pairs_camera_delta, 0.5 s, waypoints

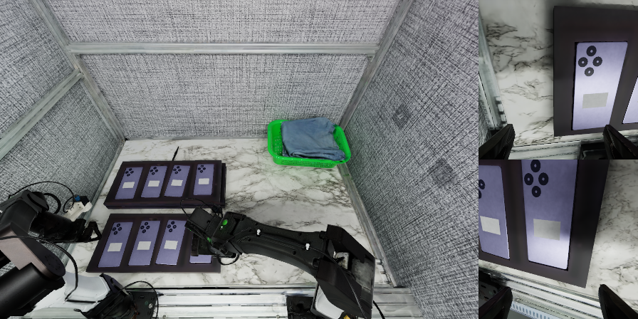R -95 292 667, -31 54 78, 95 17 26, 85. L -527 265 695, 11 57 81, 99 -7 -8, 92. Camera 800, 0 -64 -77

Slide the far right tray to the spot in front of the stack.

R: position x=+18 y=-5 z=-17 rotation rx=-1.7 ry=+14.2 rz=-9.2 grip=+8 | L: position x=+5 y=-7 z=-20 rotation rx=-1.2 ry=-4.6 rz=+3.6 grip=+1
